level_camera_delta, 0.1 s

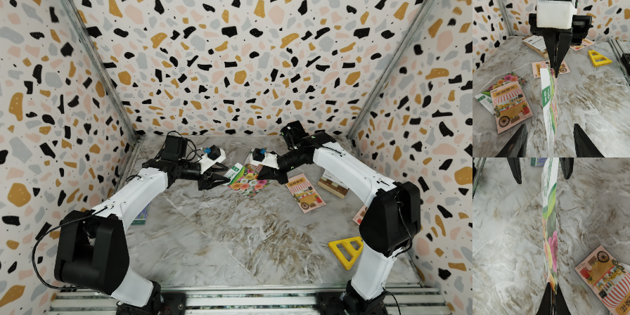R 92 602 413, -70 71 -2, -2 0 100, 3. L -28 570 400, 91 38 16, 18 -1 -98, 46. Camera 795, 1 77 64, 100 -1 0

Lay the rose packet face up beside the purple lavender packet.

R500500500500500500497 L505508508500497502499
